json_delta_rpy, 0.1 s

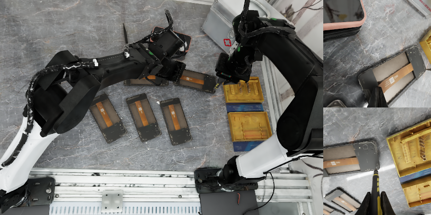R 309 -310 94, -3 1 -100, -38 -92 0, 14. L 370 -182 21, 18 -63 -76, -55 -70 45, 0. Camera -8 10 707, 34 -17 -93, -6 -99 15

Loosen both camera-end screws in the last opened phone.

{"right": {"position": {"x": 0.3, "y": -0.5, "z": 0.6}, "rotation": {"roll": 0.3, "pitch": -0.1, "yaw": 12.0}, "grip": 0.00}}
